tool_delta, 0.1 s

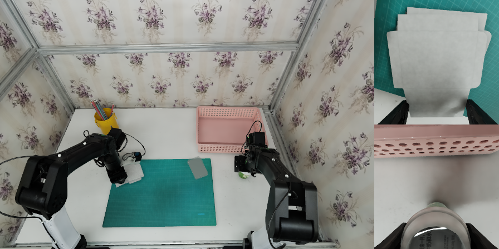R 254 822 446, 3 94 34, 100 0 -9, 71. L -302 843 423, 0 100 -1, 46 0 -89, 68. Camera 881, 0 76 64, 100 0 0

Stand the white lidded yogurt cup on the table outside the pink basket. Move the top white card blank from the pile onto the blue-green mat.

R502500500500502501497 L500500500500500500497
